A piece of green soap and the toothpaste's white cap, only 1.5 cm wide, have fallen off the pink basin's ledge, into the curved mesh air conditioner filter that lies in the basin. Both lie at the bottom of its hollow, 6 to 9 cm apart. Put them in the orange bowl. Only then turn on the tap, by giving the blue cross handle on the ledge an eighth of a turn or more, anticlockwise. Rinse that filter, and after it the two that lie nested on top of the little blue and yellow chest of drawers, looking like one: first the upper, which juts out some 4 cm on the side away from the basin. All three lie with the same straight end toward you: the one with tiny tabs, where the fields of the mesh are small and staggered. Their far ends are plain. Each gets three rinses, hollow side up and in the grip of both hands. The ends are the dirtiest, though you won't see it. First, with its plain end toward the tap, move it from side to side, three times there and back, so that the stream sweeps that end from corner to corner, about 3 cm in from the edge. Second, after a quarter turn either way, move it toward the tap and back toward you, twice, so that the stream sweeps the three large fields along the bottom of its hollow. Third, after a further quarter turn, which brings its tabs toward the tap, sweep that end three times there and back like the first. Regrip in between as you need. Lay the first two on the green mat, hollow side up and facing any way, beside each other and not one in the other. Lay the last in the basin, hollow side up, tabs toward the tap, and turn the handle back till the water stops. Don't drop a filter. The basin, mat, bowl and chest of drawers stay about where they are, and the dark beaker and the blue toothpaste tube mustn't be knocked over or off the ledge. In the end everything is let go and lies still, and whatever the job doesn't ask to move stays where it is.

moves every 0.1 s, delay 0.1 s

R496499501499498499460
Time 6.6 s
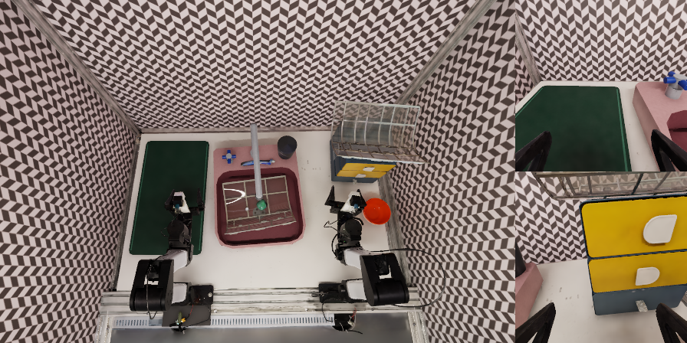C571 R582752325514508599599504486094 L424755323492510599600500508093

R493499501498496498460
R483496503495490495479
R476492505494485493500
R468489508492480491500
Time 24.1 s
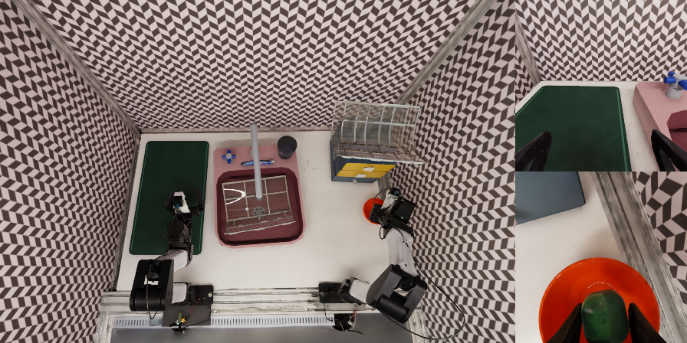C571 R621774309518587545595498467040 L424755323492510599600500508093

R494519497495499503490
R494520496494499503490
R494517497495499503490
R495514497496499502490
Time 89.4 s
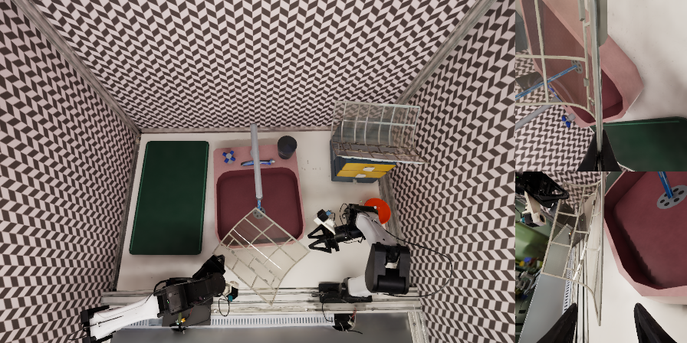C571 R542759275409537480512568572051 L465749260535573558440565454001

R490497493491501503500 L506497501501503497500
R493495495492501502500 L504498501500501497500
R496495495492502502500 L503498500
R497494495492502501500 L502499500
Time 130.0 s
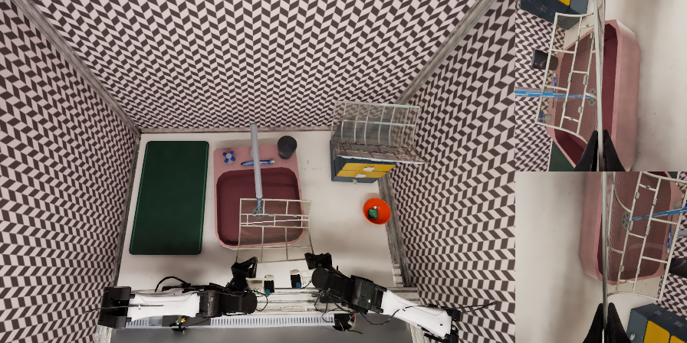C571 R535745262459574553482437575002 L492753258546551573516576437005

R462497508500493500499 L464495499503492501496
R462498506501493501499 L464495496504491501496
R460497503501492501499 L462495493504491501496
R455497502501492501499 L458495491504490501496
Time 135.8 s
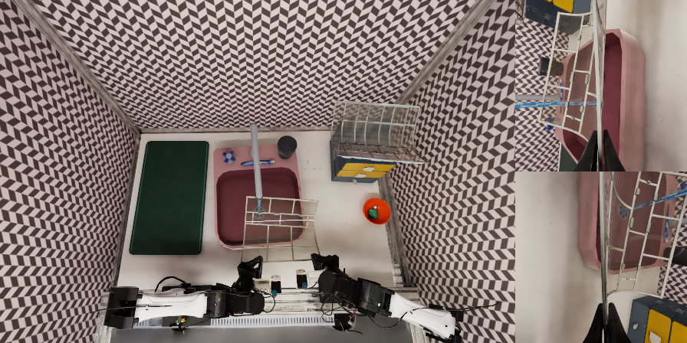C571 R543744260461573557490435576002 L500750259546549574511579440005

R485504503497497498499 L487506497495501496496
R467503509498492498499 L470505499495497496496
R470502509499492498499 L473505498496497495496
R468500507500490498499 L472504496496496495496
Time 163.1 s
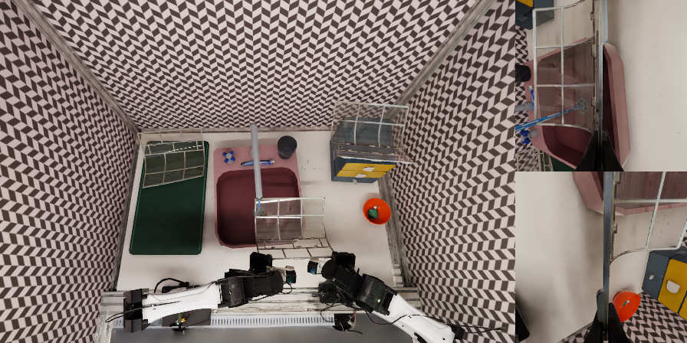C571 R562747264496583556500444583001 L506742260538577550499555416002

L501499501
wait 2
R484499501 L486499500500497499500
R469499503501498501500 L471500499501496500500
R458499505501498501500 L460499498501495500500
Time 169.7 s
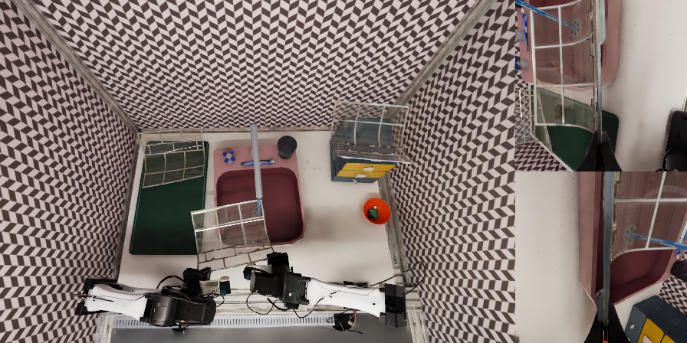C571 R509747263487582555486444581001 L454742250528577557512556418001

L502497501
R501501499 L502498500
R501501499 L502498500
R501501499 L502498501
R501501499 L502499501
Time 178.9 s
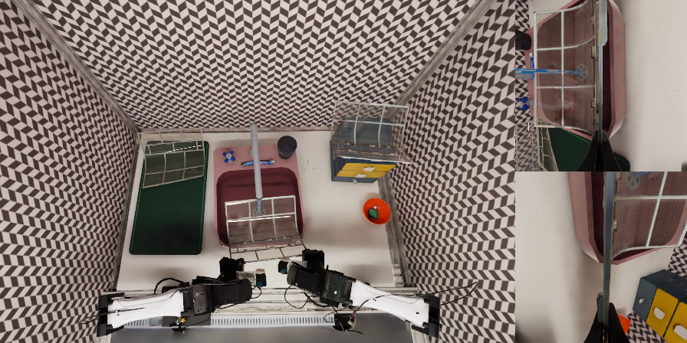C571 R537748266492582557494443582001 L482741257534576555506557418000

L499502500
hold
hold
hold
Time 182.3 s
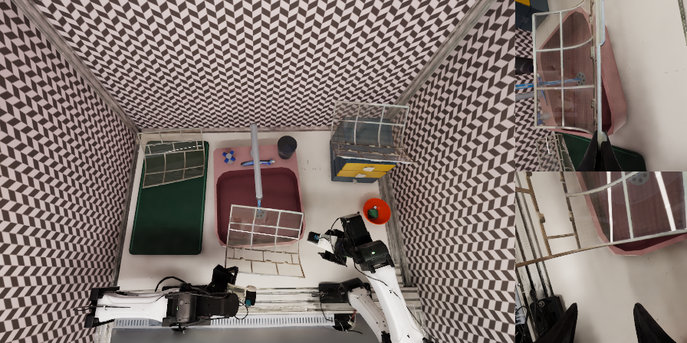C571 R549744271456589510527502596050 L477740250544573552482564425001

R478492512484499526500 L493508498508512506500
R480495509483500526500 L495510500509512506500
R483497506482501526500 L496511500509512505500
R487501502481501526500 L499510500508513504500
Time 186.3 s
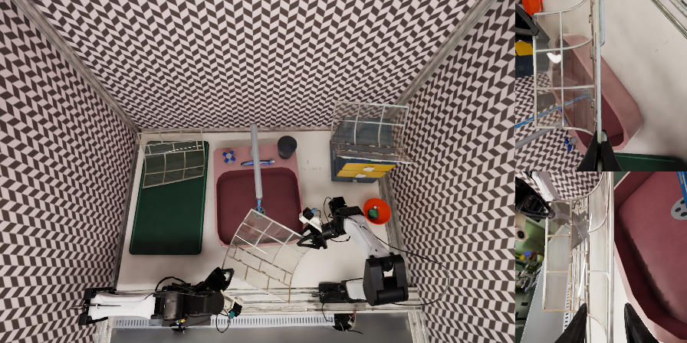C571 R531757276412542475512568573022 L474747248556568548451573453001

R499500503502500501488
hold
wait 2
L499501500500499500540
L499501500500499500540
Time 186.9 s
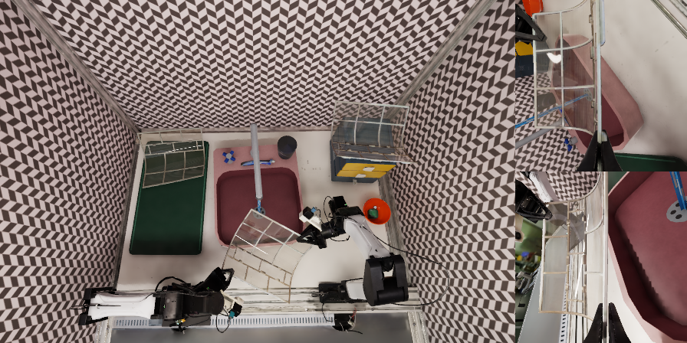C571 R531757277412542476512567574002 L474747248556568548451573453008

L499501500500499500537
L499501501500500501512
L499501501500500501506
hold
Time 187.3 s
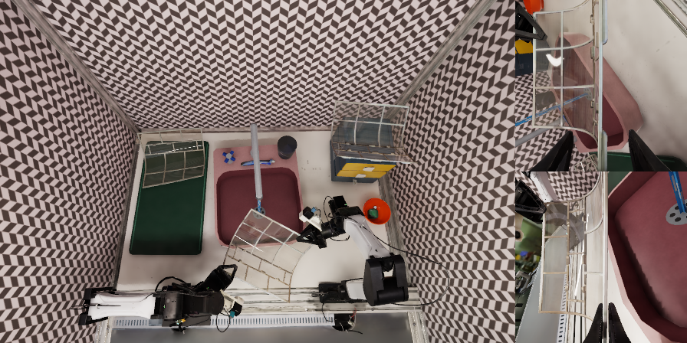C571 R531757277412542477511566575002 L474747249556568548452574452051

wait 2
L497496495
L495491492
L490480484
L486467481
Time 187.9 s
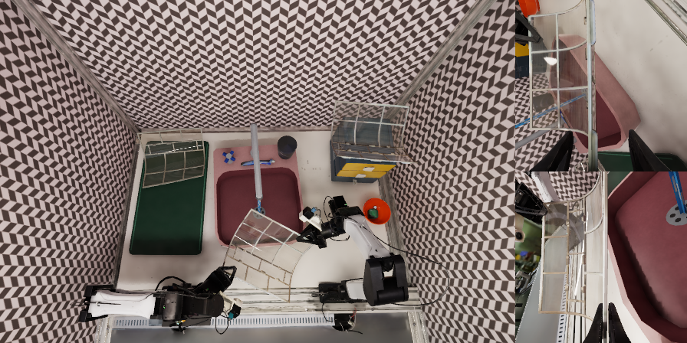C571 R531757277412541477511566575002 L473747246555569547449572454051

L487470487500496498500
R500499499498502499499 L485478496500492499500
R501499499498503499499 L484486502501490500500
R501497498496508499499 L488488502488476489500
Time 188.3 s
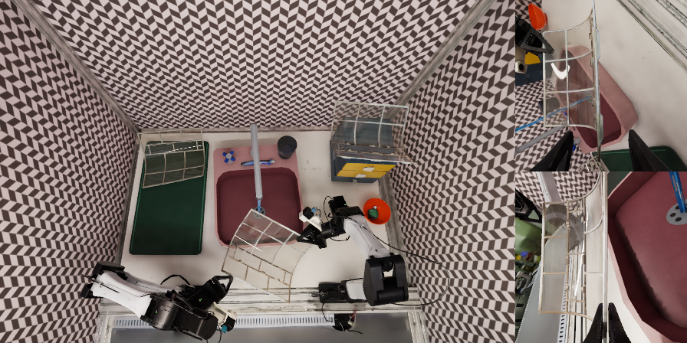C571 R531757277412541477512566574002 L471740240558569544448572454051

R501495496496511499499 L493490504475460477500
R501492496496515499499 L495492507464447467500
R500491499495518499499 L497492506459441462500
R499491501494520499499 L499491505457439459500
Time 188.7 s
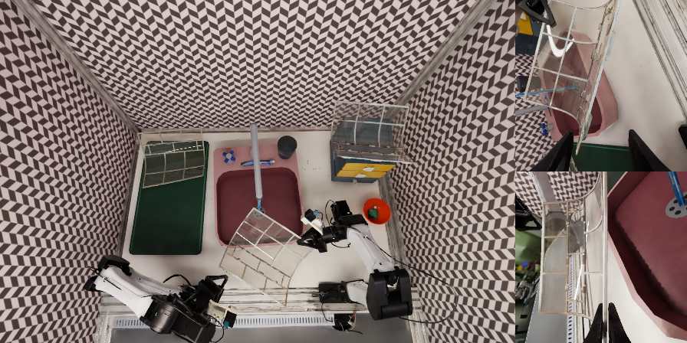C571 R532756274411542483520570569002 L469739239555570546479565427051

R498491502493521498499 L500491504455438458500
R496490504492521498499 L501491504455438457500
R496491505492522498499 L501492504455437457500
R496492506492523497499 L501492503455437456500
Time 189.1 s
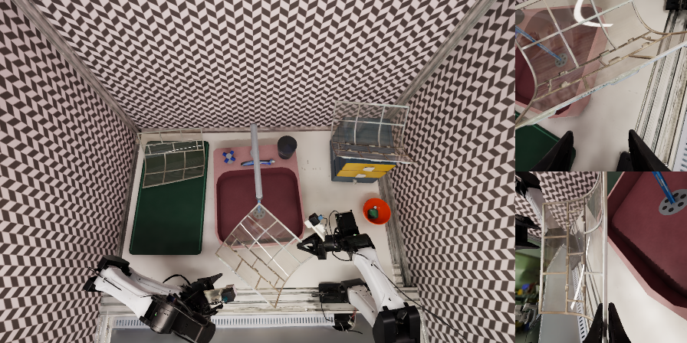C571 R531752270409542496531575559002 L468740239554570547545524414051

R496493508492524496499 L501492503454437456500
R495491510493525496499 L501489505466451465500
R495491512493526496499 L501487508478465475500
R495490514494527496499 L502482513486472480500
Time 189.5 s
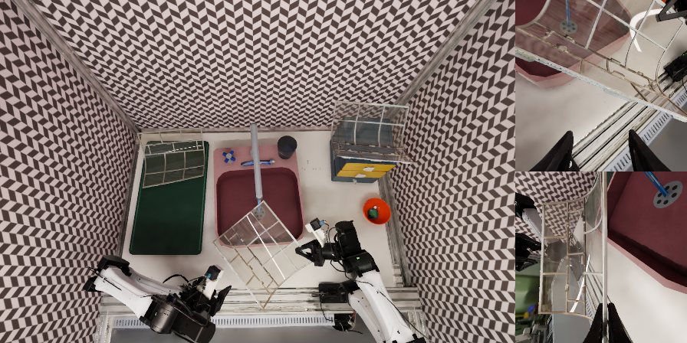C571 R529749266411544506542579545002 L468740238553571547582472450051

R495488516495528497499 L502479517491474482500
R494487518495529497499 L501477519493474482500
R494486519496530498499 L500476520494475482500
R493483521497532499499 L497476521495475483500
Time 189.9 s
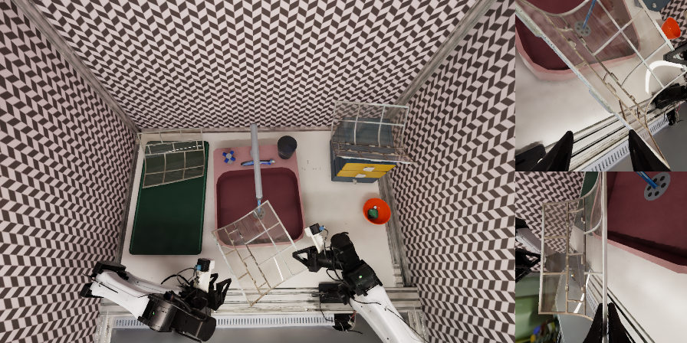C571 R526748263415551515553580530002 L469736242551569552585453477051

R493477524499533500499 L495476522495475483500
R493472527502532501499 L495480521496478485500
R495468530504530504499 L496484519497482488500
R497470530505527504499 L497486516498486490500
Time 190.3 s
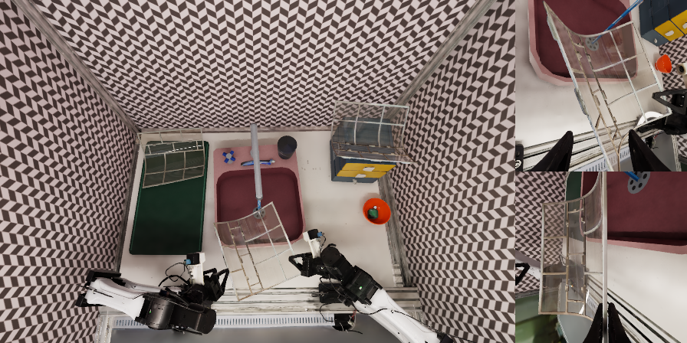C571 R524748260422558523562577513002 L467732248547566559581441501051

R499475528505522505499 L499487511499491492500
R499476526506518505499 L502490508500495493500
R498475524507515506499 L504493507500498495500
R496474521508512507499 L505497507500499496500
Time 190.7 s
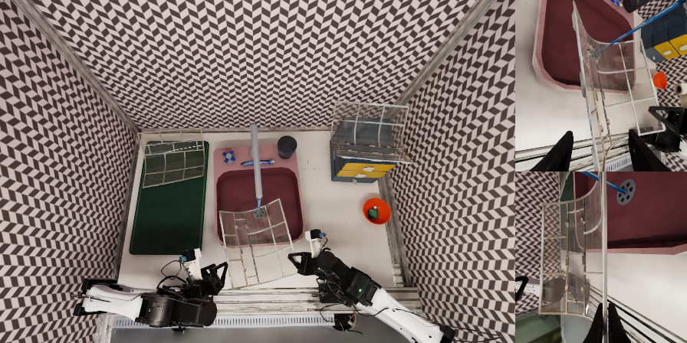C571 R524747262428561532565576503002 L467730252545564563576436510051

R495473519508511507499 L506501507
R496473519508510507499 L506502504
R496473519509509507499 L505500501
R496474519509509508499 L504498499
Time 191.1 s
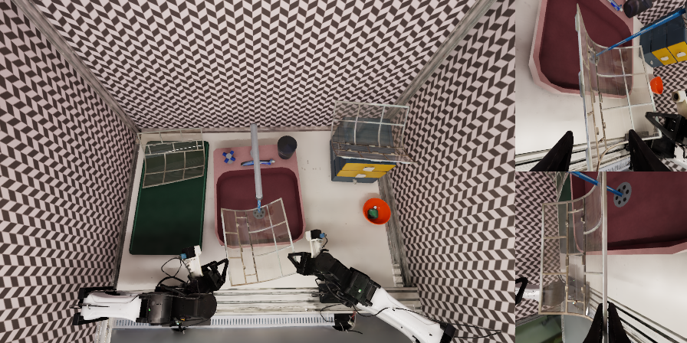C571 R524746262429562533566575500002 L467730254545563563574434513051

R496475518509508508499 L503499499
R496475518509508508499 L502499500
R496475517509507508499
R495478514508505507499
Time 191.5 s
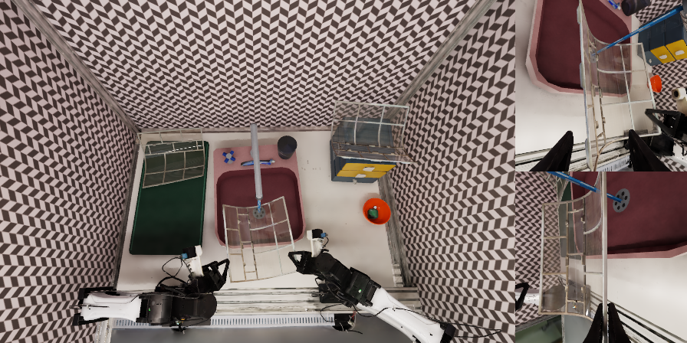C571 R524745264430561537566575499002 L468730254546563563574434512051

R495484510506503506499
R496490506503501504499
R498495503
hold
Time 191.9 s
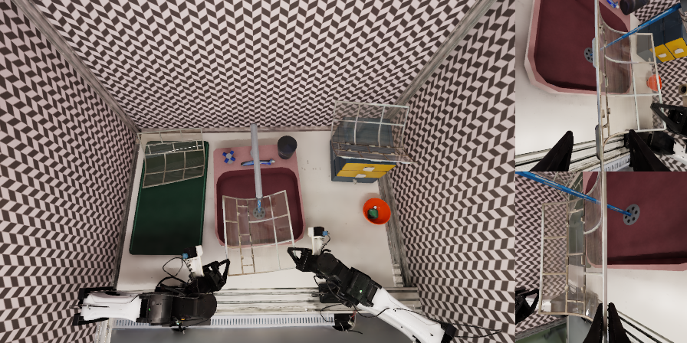C571 R523741267429556543562579501002 L468730254546562563575434510051

hold
R500501498
R500502498
R500502498
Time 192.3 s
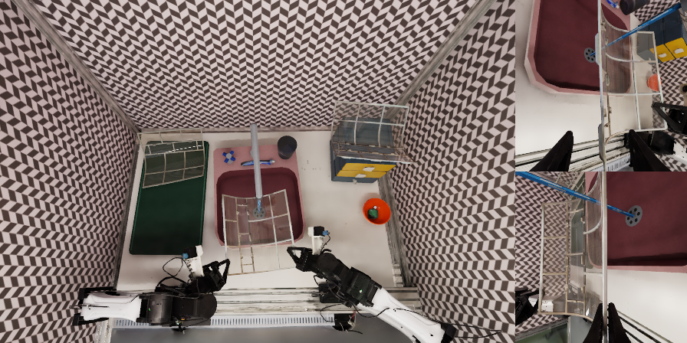C571 R522740267428555543561579501002 L468730254546562563575434510051

R500502498
R500502499
R501502499
hold
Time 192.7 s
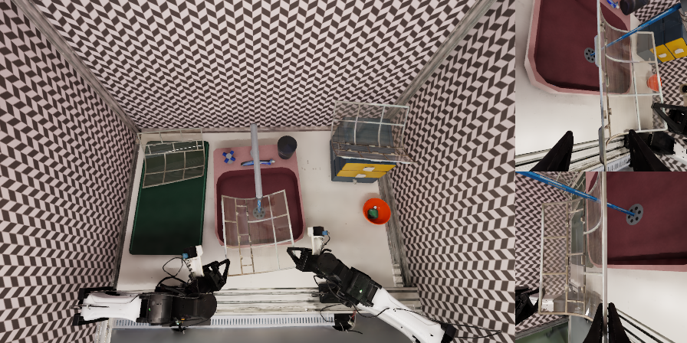C571 R522740267428555542561579502002 L468730254546562563575434510051

hold
R501502500
R501502500
R501502500
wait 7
L506508507500498501500
L512516514501497501500
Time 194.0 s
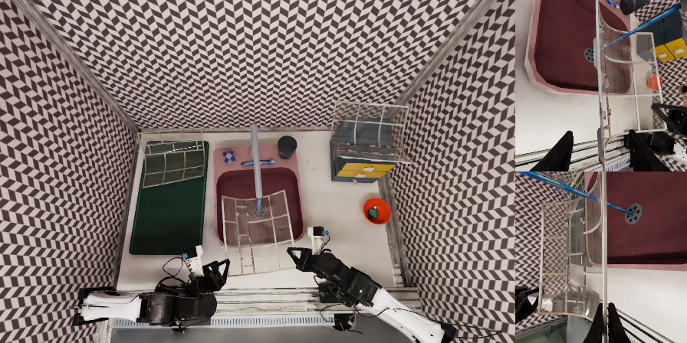C571 R523741267428555542561579501002 L468730254546562563575434511051

L515518517
L519514514
L518504508501504499500
L514499502501505498500
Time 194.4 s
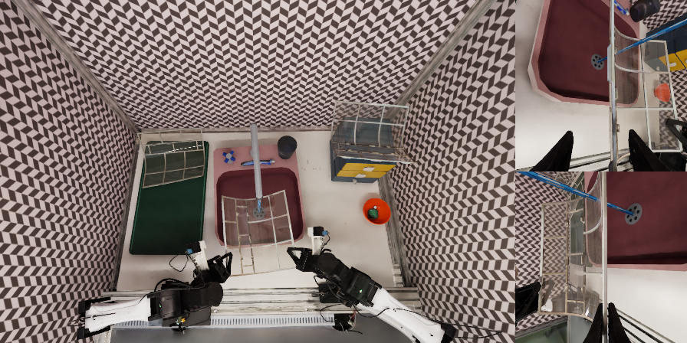C571 R523741267428555542561579501002 L470736260540563566575436515051

L510498499501505499500
L507499499501503499500
L505499500501502500460
L504499500500501500460
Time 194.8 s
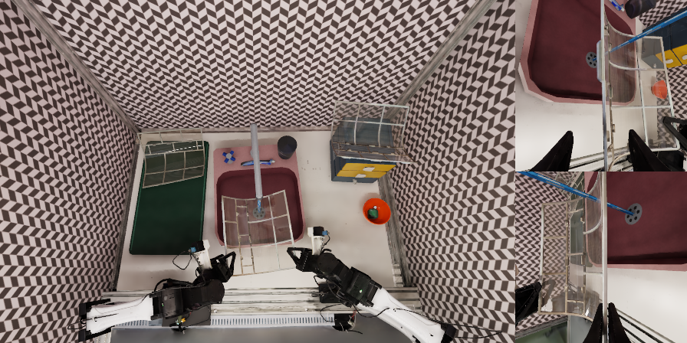C571 R523741267428555542561579501002 L472736260543562565575435513042

L503499500500501500468
L502500500500501500488
hold
hold
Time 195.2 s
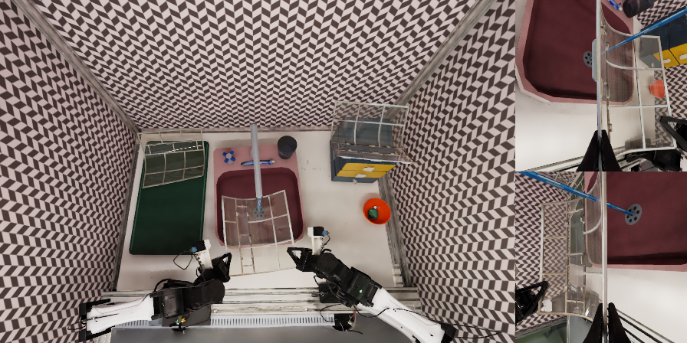C571 R523741267428555542562579502002 L473736260544562565574434513001

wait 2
R498500514 L497501514
R496500528500501500499 L496501529
R495498535 L494502535
R494498538501501500499 L494501538501503502500
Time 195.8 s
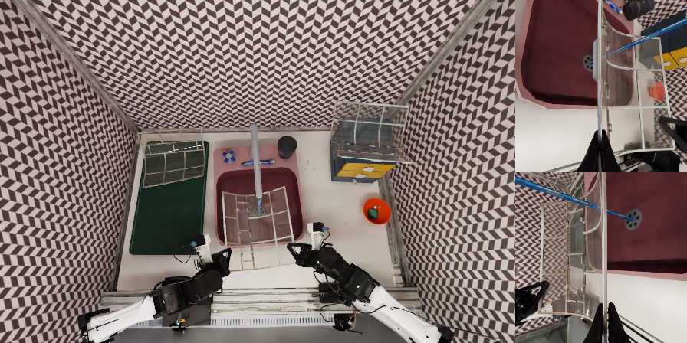C571 R522741272428555542562579501002 L473736265544563564574434514000

R495498539 L496499540502504501500
R497499537 L498499538502504501500
R496498539 L497498539502504501500
R496497540501501500499 L497497540503503501500
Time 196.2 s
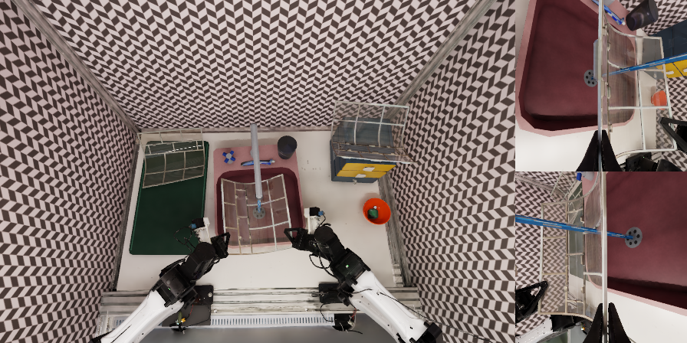C571 R521742284429557542562578499002 L471737278544563563574434514001

R495495538 L496494538503503501500
R494493540 L496492539504503501500
R494492543 L495492541504503502500
R493492540503500502499 L495493538504502502500
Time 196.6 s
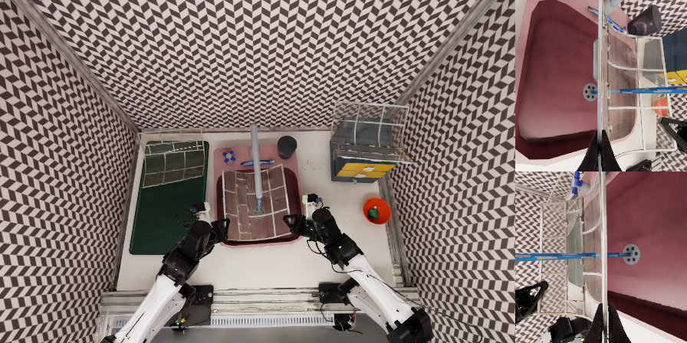C571 R520743296431558542563577497002 L470738291545564562574434515001

R493491541503500502499 L495492539504502502500
R493491542503500502499 L495492541504502502500
R494491541503500502499 L496492538504502502500
R498493513503500502499 L500493510504502502500
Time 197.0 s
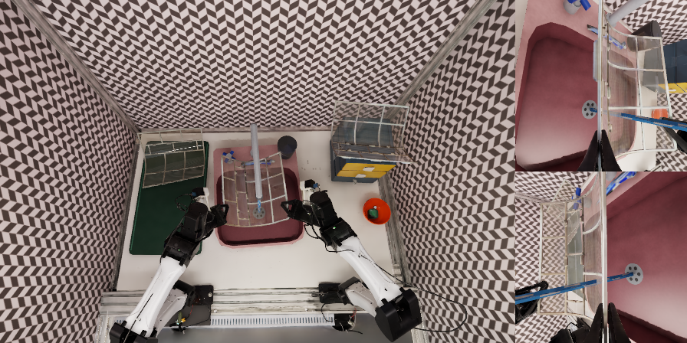C571 R518742309431558542563577497002 L468738303545564562574434515000

R501494484503500502499 L503494481504502502500
R503494464 L504495462503501502500
R504497467 L502498465
R504500465 L501502464
